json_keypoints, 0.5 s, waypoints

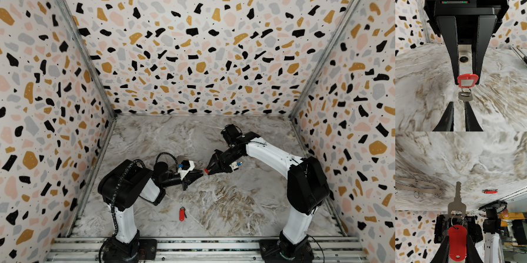R 279 -9 133, -19 67 -72, -97 -26 1, 21. L 277 32 111, 25 -96 -8, -97 -25 1, 14. Camera -121 57 875, 64 -1 -76, 0 -100 2
{"right": {"points": [301.0, -89.6, 219.1, 298.2, -3.9, 132.7, 258.9, -14.4, 133.1]}, "left": {"points": [246.6, 147.3, 120.4, 260.4, 27.3, 110.9, 293.3, 35.9, 110.5]}}

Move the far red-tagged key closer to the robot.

{"right": {"points": [301.5, -89.3, 217.6, 296.1, -4.1, 131.6, 263.2, -12.4, 132.1]}, "left": {"points": [246.9, 145.7, 118.9, 259.7, 25.5, 109.8, 292.1, 33.7, 109.2]}}
